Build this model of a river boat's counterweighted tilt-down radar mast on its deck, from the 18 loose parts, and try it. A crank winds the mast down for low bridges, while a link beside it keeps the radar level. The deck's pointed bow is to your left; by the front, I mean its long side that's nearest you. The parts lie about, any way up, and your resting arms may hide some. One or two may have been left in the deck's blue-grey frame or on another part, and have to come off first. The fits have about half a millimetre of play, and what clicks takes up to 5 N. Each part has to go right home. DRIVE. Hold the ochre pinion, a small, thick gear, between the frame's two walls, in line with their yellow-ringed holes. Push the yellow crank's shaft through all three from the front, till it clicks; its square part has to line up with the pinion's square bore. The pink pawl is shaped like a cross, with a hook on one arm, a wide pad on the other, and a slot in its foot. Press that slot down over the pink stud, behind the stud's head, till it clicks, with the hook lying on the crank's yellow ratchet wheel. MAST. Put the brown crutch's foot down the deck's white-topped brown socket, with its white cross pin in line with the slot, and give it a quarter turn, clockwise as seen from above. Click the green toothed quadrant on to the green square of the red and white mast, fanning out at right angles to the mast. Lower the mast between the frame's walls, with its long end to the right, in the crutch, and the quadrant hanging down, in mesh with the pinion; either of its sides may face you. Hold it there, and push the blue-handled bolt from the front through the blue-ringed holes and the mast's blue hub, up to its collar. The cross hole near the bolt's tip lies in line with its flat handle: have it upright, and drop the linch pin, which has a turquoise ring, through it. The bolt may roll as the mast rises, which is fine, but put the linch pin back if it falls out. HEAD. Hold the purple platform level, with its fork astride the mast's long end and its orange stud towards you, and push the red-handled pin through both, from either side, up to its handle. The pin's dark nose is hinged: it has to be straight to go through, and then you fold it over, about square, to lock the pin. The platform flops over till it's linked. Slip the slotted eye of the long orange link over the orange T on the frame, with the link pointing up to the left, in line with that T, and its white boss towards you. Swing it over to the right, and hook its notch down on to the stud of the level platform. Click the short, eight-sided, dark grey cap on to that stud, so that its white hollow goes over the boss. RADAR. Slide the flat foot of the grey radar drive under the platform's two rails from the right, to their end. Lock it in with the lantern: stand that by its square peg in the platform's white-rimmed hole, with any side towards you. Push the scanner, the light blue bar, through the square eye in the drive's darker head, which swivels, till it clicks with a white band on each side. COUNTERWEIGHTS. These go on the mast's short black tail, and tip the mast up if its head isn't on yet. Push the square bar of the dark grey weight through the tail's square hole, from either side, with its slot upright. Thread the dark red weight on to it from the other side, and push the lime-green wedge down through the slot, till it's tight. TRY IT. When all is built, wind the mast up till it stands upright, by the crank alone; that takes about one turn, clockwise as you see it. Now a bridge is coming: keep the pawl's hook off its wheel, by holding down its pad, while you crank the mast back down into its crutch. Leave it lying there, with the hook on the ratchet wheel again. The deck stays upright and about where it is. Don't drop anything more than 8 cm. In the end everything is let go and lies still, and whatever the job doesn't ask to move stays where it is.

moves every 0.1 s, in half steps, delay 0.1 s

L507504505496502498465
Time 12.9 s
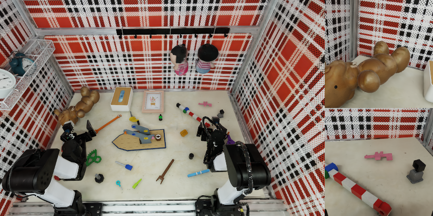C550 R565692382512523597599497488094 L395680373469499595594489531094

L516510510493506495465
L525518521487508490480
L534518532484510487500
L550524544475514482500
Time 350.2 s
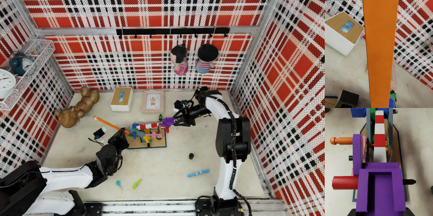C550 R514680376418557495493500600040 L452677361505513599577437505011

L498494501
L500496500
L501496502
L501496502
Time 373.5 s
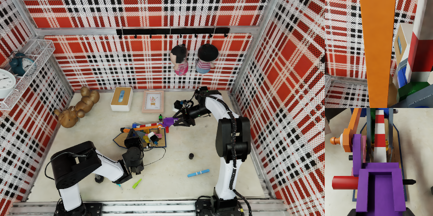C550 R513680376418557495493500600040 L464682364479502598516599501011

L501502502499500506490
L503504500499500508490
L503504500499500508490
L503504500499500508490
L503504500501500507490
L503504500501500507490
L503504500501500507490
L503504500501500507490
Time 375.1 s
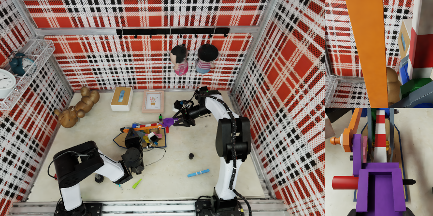C550 R513680376418557494493500600040 L463681364477500597508600502023

L504504499504504483500
L506504501503506482500
L506504501503506479500
L506504501503506479500
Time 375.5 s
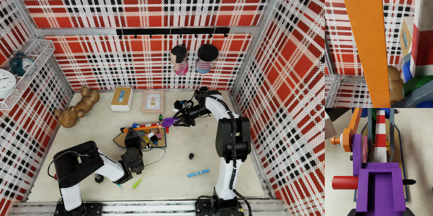C550 R513680376418557494493500600040 L463681364476500597506600502023

L506504501503504479500
L504504499503504482500
L504504499503504485500
L504504499501504489500
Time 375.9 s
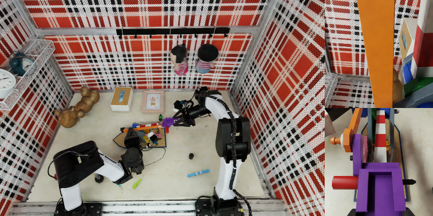C550 R513680376418557494493500600040 L463681364477500597511599503023

L503504500501504492500
L502504499
L500504500
hold
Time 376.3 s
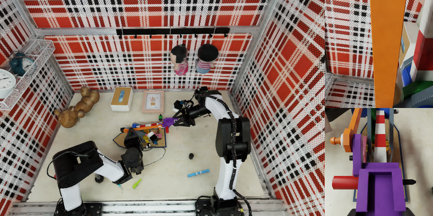C550 R513680376418557494493500600040 L463681364478500598516599503023

hold
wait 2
L499500496
L501500492
L501500486
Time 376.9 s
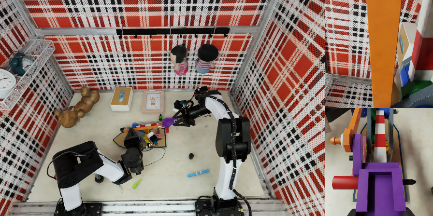C550 R513680376418557494493500600040 L463681364479501598516599503023

L503498482
L503498485
L506496482
L505496481
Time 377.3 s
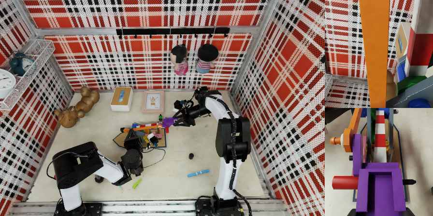C550 R513680376418557494493500600040 L464682363479501598515599502023

L502494483
L500494484
L500492484
L500494487
